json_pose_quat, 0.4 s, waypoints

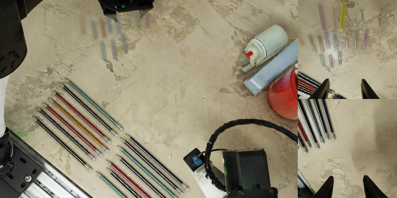R 204 -122 99, 8 6 -99, 96 -26 6, 50. L 396 255 100, -7 -6 -100, 74 -68 -1, 49. Camera 150 14 756, 19 14 -97, 61 -79 0
{"right": {"position": [0.204, -0.122, 0.099], "rotation": [0.001, -0.791, -0.609, -0.051], "gripper": 0.050}, "left": {"position": [0.396, 0.255, 0.100], "rotation": [0.015, 0.915, 0.401, -0.043], "gripper": 0.049}}

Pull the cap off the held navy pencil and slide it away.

{"done": true}
